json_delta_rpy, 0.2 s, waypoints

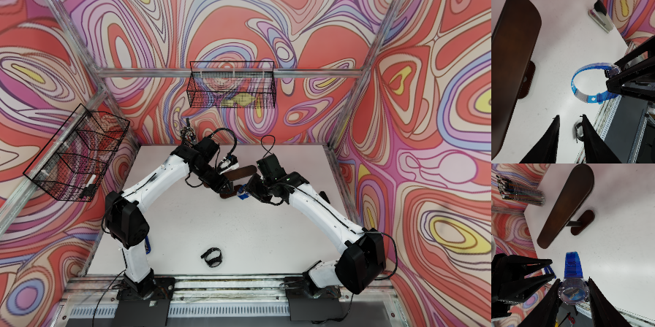R 297 -77 216, 37 51 -78, -29 -73 -61, 38. L 312 9 200, -6 -56 -83, -74 -53 41, 29. Camera -125 -61 899, 63 0 -78, -1 -100 0

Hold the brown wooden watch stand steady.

{"right": {"position": {"x": 25.2, "y": -24.9, "z": -10.3}, "rotation": {"roll": -8.7, "pitch": -0.2, "yaw": 5.2}, "grip": 0.00}, "left": {"position": {"x": 16.6, "y": 13.5, "z": 3.9}, "rotation": {"roll": -2.5, "pitch": -10.1, "yaw": -3.0}, "grip": 0.40}}
